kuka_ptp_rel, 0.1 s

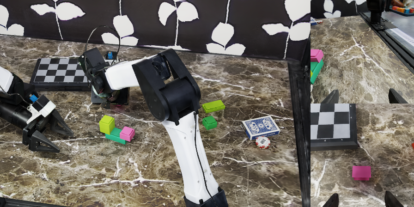R joints 48 117 82 -20 26 31, 399 11 67, 66 7 -75, 12 -99 1, 59. L joints -11 103 44 -45 73 104, 193 102 74, -26 -93 -26, -97 26 1, 62. Camera -565 -276 937, 73 12 -67, 16 -99 0

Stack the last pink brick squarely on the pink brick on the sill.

R: PTP_REL {A1 0.00, A2 0.02, A3 0.01, A4 -0.03, A5 0.10, A6 0.14}
R: GRIP(59.8)
L: PTP_REL {A1 0.07, A2 0.05, A3 0.04, A4 -0.13, A5 0.22, A6 0.51}
L: GRIP(63.0)
